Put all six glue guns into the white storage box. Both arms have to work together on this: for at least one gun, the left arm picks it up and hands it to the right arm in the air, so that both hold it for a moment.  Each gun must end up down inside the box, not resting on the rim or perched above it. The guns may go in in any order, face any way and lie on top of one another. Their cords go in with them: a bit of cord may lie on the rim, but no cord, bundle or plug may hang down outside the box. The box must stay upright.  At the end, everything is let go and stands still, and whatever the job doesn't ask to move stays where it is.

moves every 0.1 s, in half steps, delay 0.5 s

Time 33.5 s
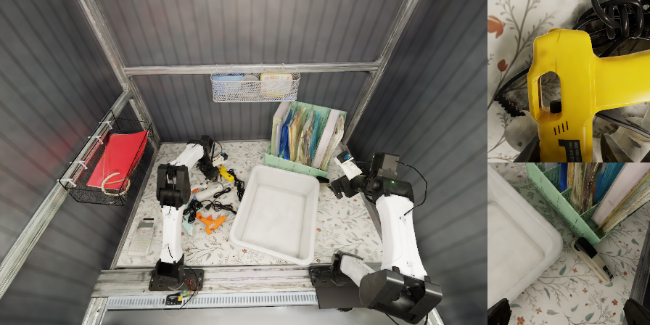C550 R587659359471575560582487556093 L455713403511599509566499425053

R476482481508488525500
R479488486503492519500
R482488489500496516500
R484490490496498515500
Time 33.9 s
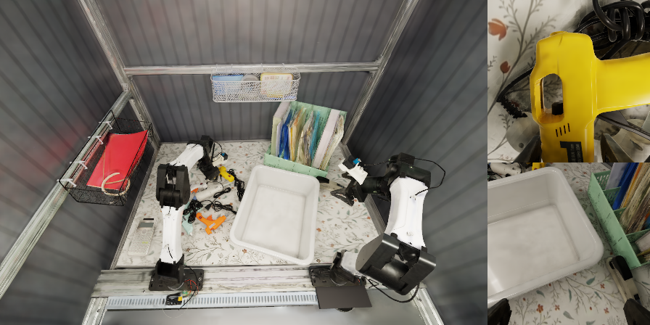C550 R584657353442565548562497578093 L455714403512599511566500425053

R486492490494498515500
R486494490494500515500
R489494493495500511500
R493496494498500508500
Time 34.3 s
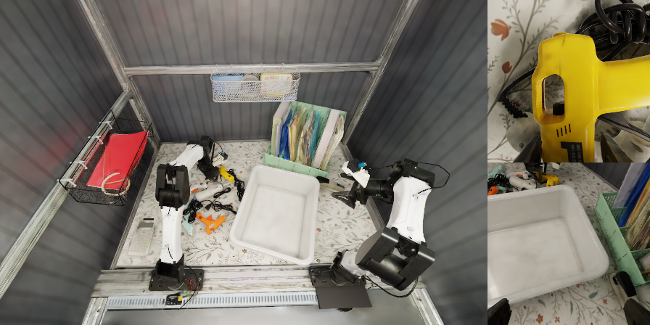C550 R582655351434558548556495582093 L455714403512599512567501426053

R497498497
hold
hold
hold
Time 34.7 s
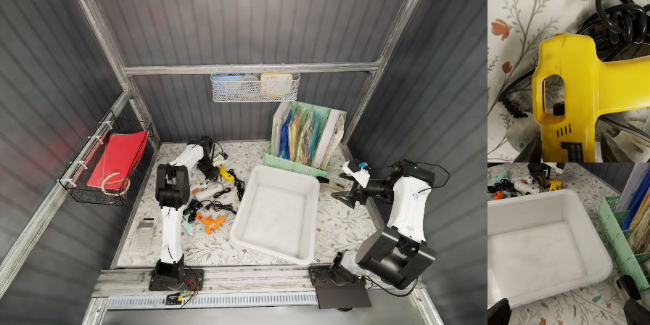C550 R581655350432556547556498583093 L456714403511599512568501426053

hold
hold
L498500499498500501460
L499500498498500501460
